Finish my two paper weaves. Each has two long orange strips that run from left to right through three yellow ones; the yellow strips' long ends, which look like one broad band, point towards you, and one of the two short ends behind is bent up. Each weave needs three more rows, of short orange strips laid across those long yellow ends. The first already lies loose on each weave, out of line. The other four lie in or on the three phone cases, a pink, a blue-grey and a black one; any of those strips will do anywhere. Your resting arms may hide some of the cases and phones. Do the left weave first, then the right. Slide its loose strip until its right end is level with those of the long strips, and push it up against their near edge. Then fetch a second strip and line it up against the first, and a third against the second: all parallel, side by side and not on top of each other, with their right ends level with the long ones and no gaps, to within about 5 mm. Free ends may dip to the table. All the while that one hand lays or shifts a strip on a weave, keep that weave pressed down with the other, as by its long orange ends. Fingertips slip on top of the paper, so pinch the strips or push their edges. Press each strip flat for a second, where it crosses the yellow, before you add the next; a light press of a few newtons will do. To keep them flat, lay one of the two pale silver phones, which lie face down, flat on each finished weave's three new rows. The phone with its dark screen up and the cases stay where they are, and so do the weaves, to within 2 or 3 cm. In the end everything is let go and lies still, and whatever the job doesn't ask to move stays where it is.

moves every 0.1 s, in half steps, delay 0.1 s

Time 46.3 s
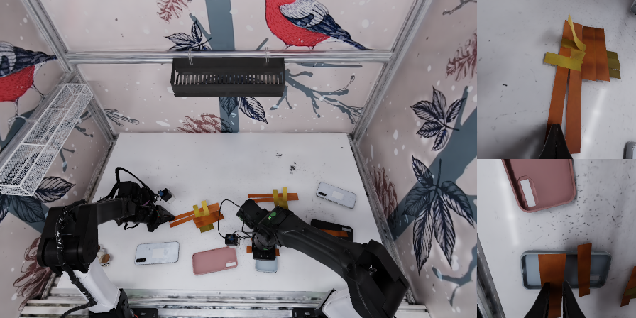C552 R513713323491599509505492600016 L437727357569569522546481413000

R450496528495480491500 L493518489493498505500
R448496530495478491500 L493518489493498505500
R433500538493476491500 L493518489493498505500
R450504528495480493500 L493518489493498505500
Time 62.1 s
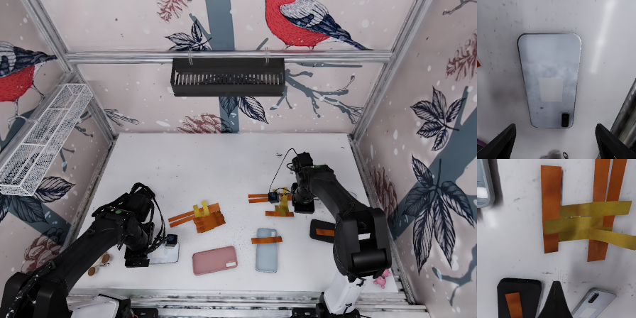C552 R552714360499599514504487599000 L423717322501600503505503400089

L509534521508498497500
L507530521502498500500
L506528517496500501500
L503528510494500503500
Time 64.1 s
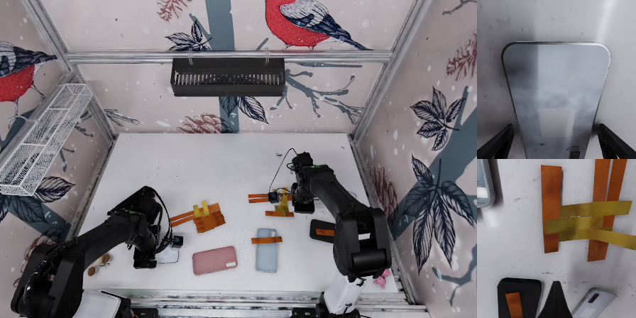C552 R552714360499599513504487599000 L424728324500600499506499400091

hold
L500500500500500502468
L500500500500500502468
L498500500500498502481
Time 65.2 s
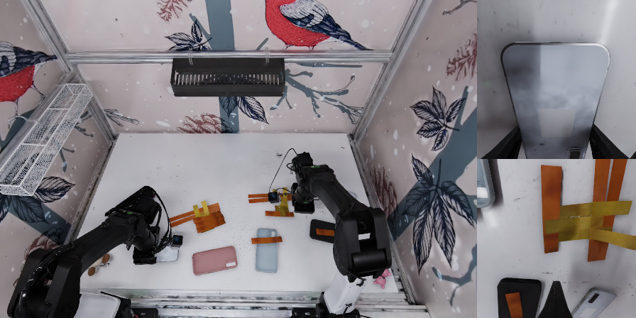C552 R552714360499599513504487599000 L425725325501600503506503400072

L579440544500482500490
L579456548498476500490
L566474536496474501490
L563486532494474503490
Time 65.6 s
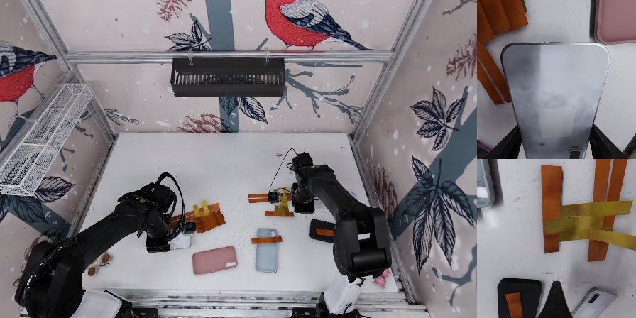C552 R552714360499599513504487599000 L438717332502600505509505401072

L568490537496476503490
L570492537498476502490
L570498541500476500490
L565504542500476500490
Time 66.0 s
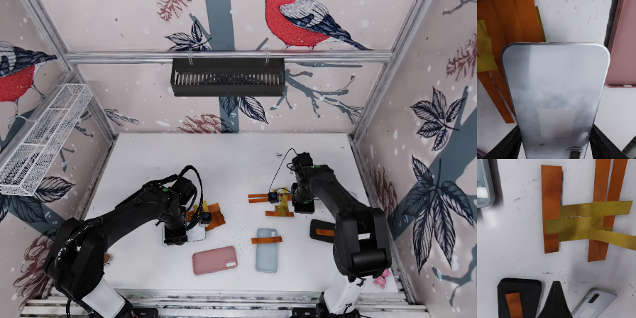C552 R552714360499599513504487599000 L448717337499600501517501401072

L561506542500478500490
L544502532500484500490
L533502528500486500490
L525502525500488500490
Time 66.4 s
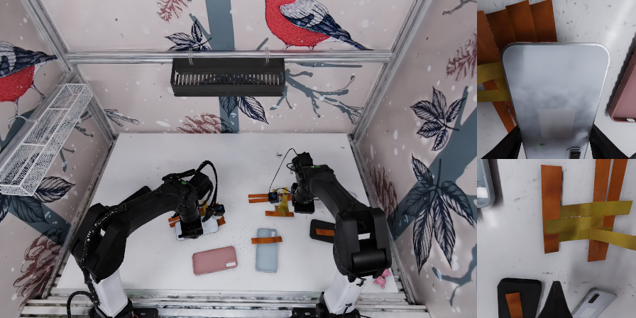C552 R552714360499599513504487599000 L458719344498600499525500403072

L525506525500488500490
L523506523500490498490
L522504519500492498490
L518500516502494498490
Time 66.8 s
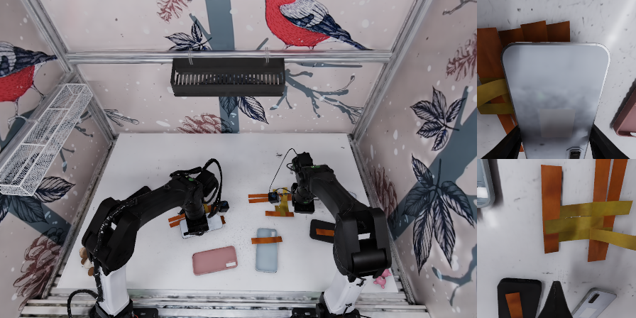C552 R552714360499599513504487599000 L462722347498600498529499404072

L518498516502494498490
L518498514502494498490
L518498516502494496490
L516498514
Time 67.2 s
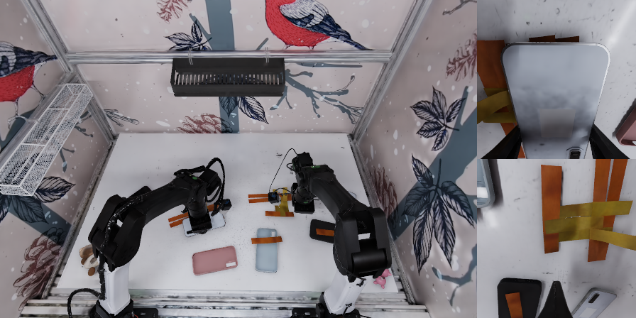C552 R552714360499599513504487599000 L464723349497600498531499405072

L513494510
L511492507
L509490507
L509490507
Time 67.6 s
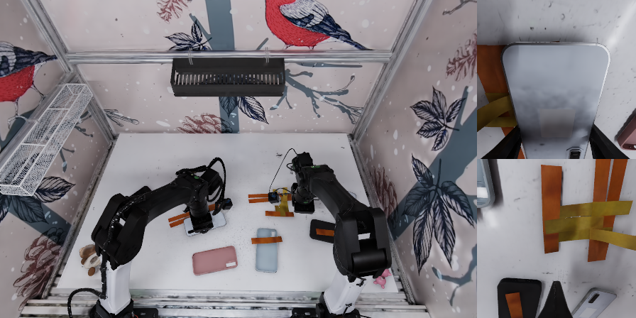C552 R552714360499599513504487599000 L464724350497600498532499405072

L509490507
L509490507
L509492505
L506494503
L504496500
L502496502
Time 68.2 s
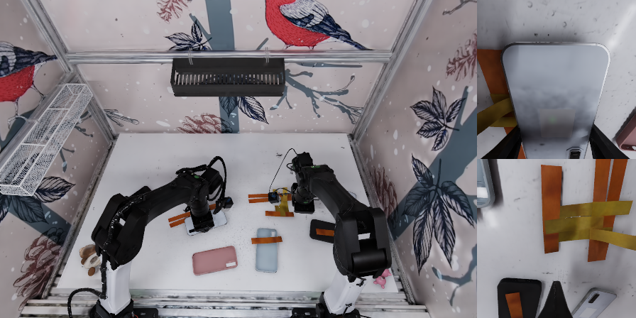C552 R552714360499599513504487599000 L465723351498600498533499406072

L502496502
L502496502
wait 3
L500504500
L500510500
L500510500
L498514498
L497520496
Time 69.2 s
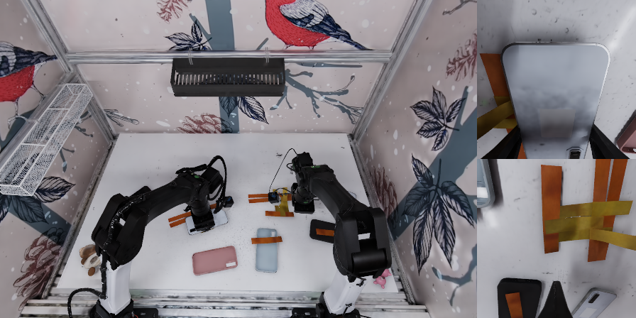C552 R552714360499599513504487599000 L466723351500600500533500406072

L495522493
L493524491
L493522489496500503490
L493520489494500503490
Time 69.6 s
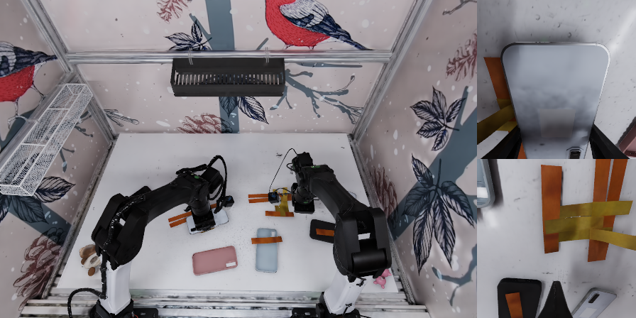C552 R552714360499599513504487599000 L466724352500600501533501406072

L493520489494500503490
L493520489496500503490
L491518491495500505490
L493514493
L496506498
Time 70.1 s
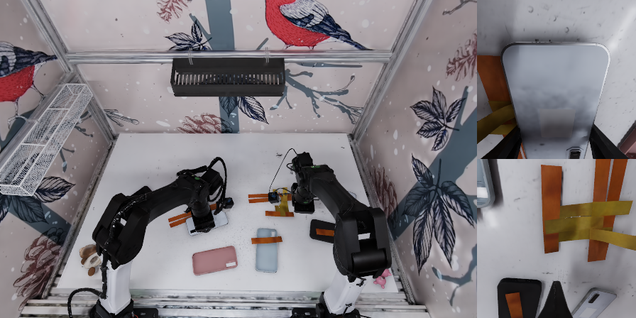C552 R552714360499599513504487599000 L466726351499600499533499406072

hold
hold
hold
hold
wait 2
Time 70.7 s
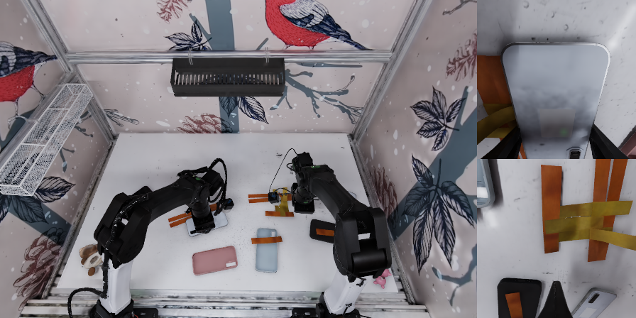C552 R552714360499599513504487599000 L466726351499600498533499406072

hold
hold
hold
hold
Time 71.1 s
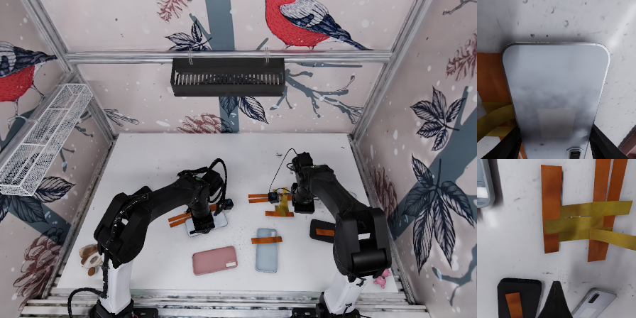C552 R552714360499599513504487599000 L465726351498600498533499406072

hold
L502498500500500500514
L500500500500500500511
L500476500506500497508
L500452502511500491500
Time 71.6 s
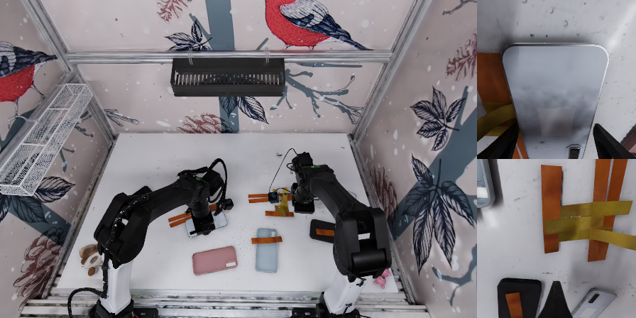C552 R552714360499599513504487599000 L465726351498600498533499406082

L500454502511500491500
L498460500509500493500
L497482496
L495496493
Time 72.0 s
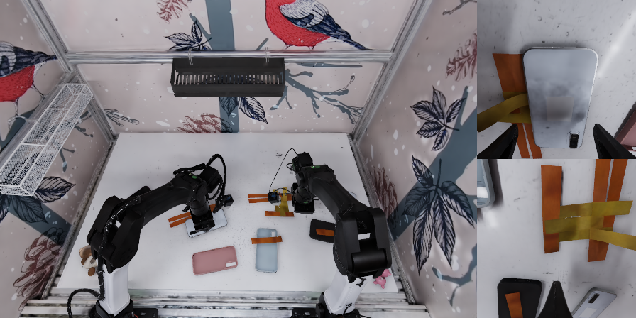C552 R552714360499599513504487599000 L466721352501600503533503406082

L495498493
L495498493
L495498493
L497496496
L500494500
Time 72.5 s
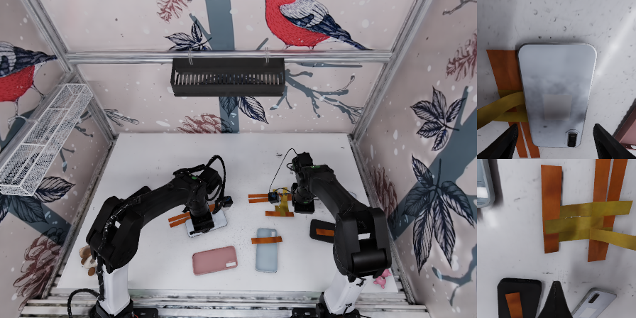C552 R552714360499599513504487599000 L465721351500600502533502406082

L502494502
hold
hold
hold
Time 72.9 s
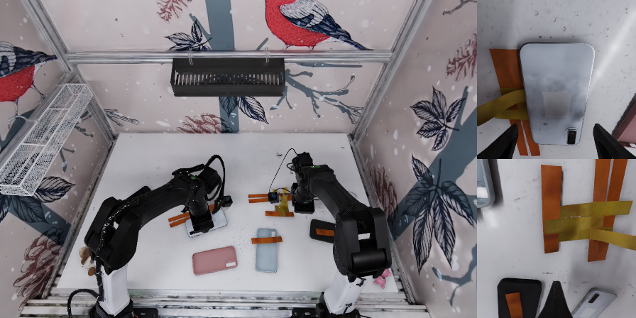C552 R552714360499599513504487599000 L465720351501600503533502406082

L511464495500500500460
L521428491500500500460
L548418504502502486460
L568422518503502472460
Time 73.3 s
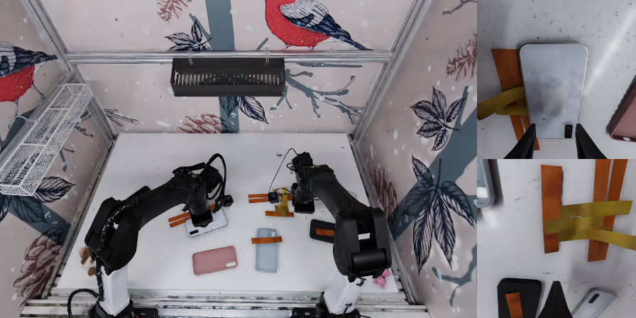C552 R552714360499599513504487599000 L467716350501600503533502406039

L562450520499502472465
L568474524498502468486
L576488534496502463500
L574500537496502465500
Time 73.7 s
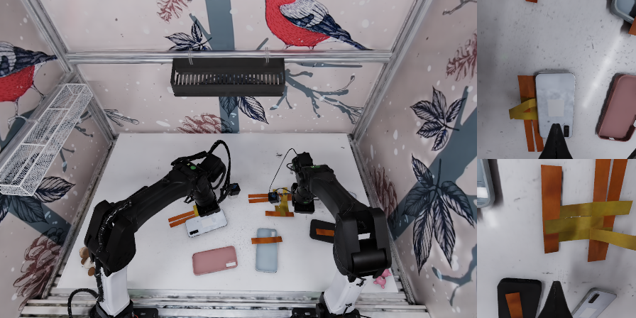C552 R552714360499599513504487599000 L476706354516599506531501405000

L582514552499504462500
L585524561499504460500
L579526562501504462500
L582526569501504458500
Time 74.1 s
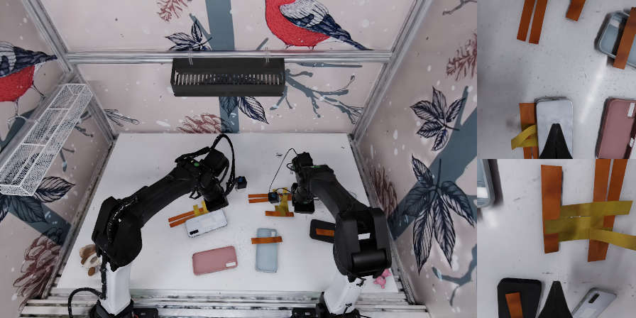C552 R552714360499599513504487599000 L486706359531595505530495405000

L586524571504506454500
L581520566503506456500
L582522571506506454500
L582522569506504454500
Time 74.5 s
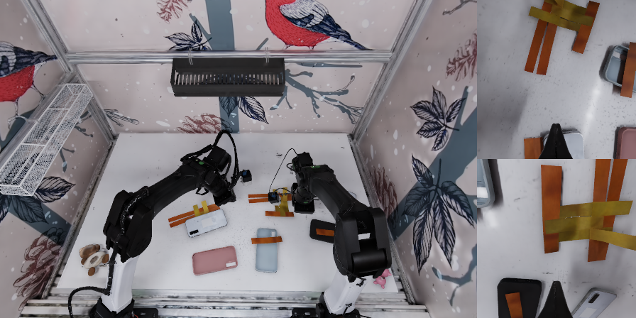C552 R552714360499599513504487599000 L495710366547588504527490404000

L580520568506504454500
L562512554504504464500
L554508549506504468500
L549504544506504470500
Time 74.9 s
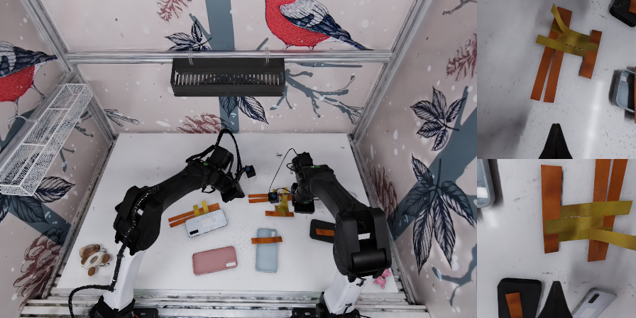C552 R552714360499599513504487599000 L502714372559581504525487404000

L549504544505504472500
L543510540503504474500
L538512537503504478500
L532510532502504480500
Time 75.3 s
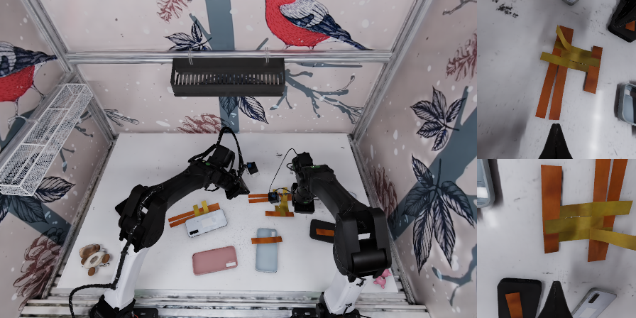C552 R552714360499599513504487599000 L508714376567574504523485404000

L530510532504502480500
L531508530504502480500
L531510530504504480500
L525514525502504484500
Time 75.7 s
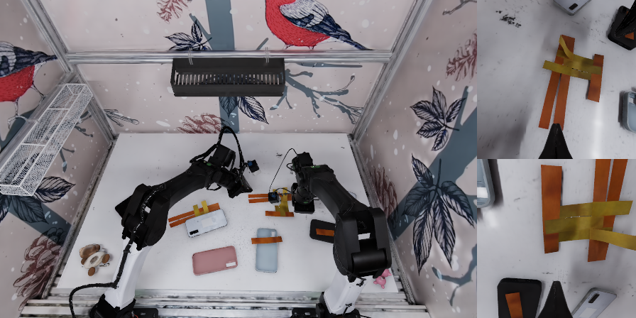C552 R552714360499599513504487599000 L510714378570571505522485404000

L519512523501502488500
L516508520501502490500
L516504520503502490500
L516504518503502490500
